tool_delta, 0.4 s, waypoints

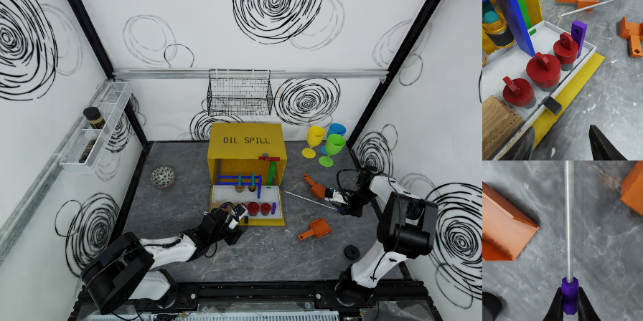R 442 845 423, -13 99 5, 41 1 91, 15. L 6 822 355, 63 58 51, 63 0 -78, 55. Camera 901, 1 77 64, 100 -1 0

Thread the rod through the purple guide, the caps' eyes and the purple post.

R504504466506501464485 L500500500500500500499
